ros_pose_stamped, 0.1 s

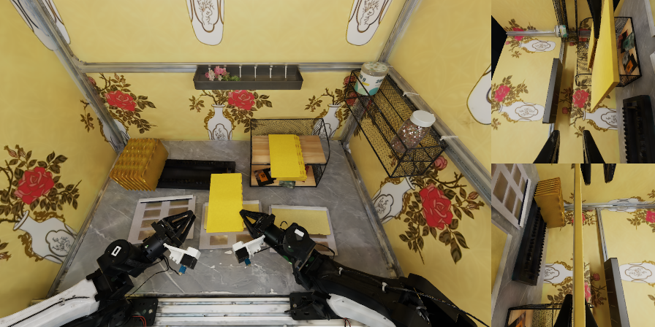R 224 -71 194, 66 75 -1, 4 -2 100, 4. L 205 86 228, 68 -73 8, 5 -6 -100, 21. Camera -76 -70 799, 64 -1 -77, -3 -100 -1
right_pose: {position: {x: 0.2237, y: -0.0708, z: 0.1941}, orientation: {x: 0.267, y: 0.659, z: 0.664, w: 0.233}}
right_gripper: {position: 0.0042}
left_pose: {position: {x: 0.2046, y: 0.0859, z: 0.2276}, orientation: {x: -0.252, y: 0.630, z: -0.683, w: 0.270}}
left_gripper: {position: 0.0211}

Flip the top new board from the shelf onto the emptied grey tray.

right_pose: {position: {x: 0.2238, y: -0.0708, z: 0.1953}, orientation: {x: 0.370, y: 0.606, z: 0.695, w: 0.116}}
right_gripper: {position: 0.0000}
left_pose: {position: {x: 0.1987, y: 0.1149, z: 0.2009}, orientation: {x: -0.334, y: 0.659, z: -0.634, w: 0.229}}
left_gripper: {position: 0.0218}
